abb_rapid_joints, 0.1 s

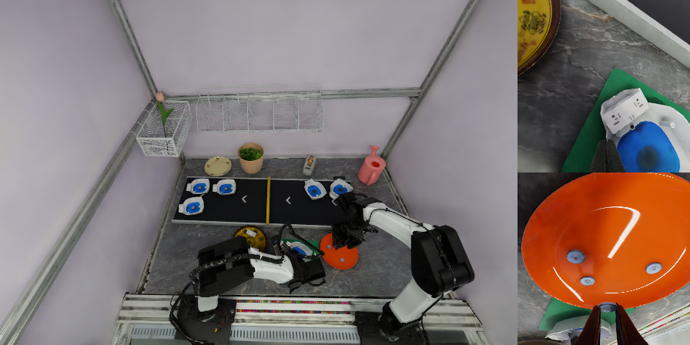R joints 20 101 64 -59 -16 80, 247 -167 54, -17 23 -96, -87 -49 4, 14. L joints -72 104 54 -29 -40 -101, 200 30 28, 63 7 -77, 44 -86 28, 2. Camera -100 89 894, 64 8 -76, 9 -100 -3
T_ROB_R: MoveAbsJ [20.0,100.6,64.0,-58.8,-15.9,79.6], vmax, fine, tool0;
T_ROB_R: g_MoveTo 14.0;
T_ROB_L: MoveAbsJ [-72.0,104.3,53.7,-29.0,-40.1,-100.8], vmax, fine, tool0;
T_ROB_L: g_MoveTo 2.4;

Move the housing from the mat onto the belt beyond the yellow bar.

T_ROB_R: MoveAbsJ [35.8,103.1,72.2,-61.4,-16.1,81.2], vmax, fine, tool0;
T_ROB_R: g_MoveTo 10.7;
T_ROB_L: g_MoveTo 0.0;
